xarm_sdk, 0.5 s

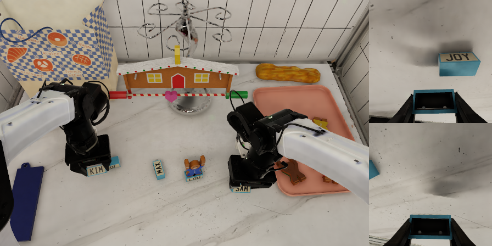R 255 -149 55, -8 14 -99, 0 -99 -14, 47. L 300 228 55, -18 -2 -98, 25 -97 -2, 47. Camera 4 5 714, 56 -1 -83, -1 -100 1
right.set_servo_cartesian([255.1, -148.5, 55.2, -172.1, 4.4, 0.8])
right.set_gripper_position(430)
left.set_servo_cartesian([300.2, 227.8, 54.9, -178.7, 10.2, 14.5])
left.set_gripper_position(431)

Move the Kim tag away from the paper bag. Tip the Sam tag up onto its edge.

right.set_servo_cartesian([239.3, -147.4, 52.7, -180.0, 23.8, -14.6])
right.set_gripper_position(29)
left.set_servo_cartesian([268.0, 212.6, 25.8, -179.3, 20.9, 14.9])
left.set_gripper_position(21)
